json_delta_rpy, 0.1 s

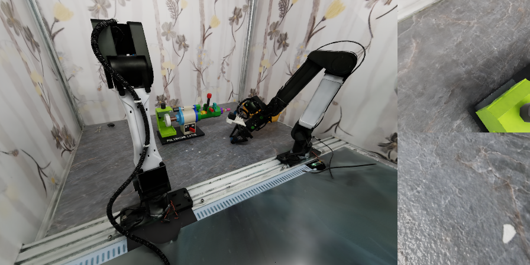R 228 -122 14, 33 63 -70, 87 -49 -3, 52. L 444 262 259, 54 -45 -71, -59 -80 7, 35. Camera -328 326 430, 80 -37 -48, -42 -91 0

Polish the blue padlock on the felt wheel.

{"right": {"grip": 0.56}, "left": {"grip": 0.38}}
